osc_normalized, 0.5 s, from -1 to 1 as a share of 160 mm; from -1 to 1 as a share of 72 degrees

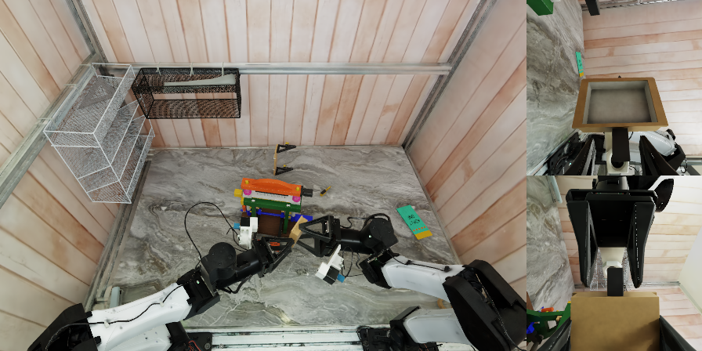R 217 -36 227, 11 99 10, -4 -9 99, 71. L 184 1 227, 42 -90 -7, -3 -9 100, 41. Camera -123 71 887, 63 -2 -78, -2 -100 0

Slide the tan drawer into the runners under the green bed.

[0.000, 0.000, 0.000, 0.000, 0.000, 0.000, 0.09, 0.002, 0.000, 0.010, -0.002, -0.002, 0.001, 0.18]
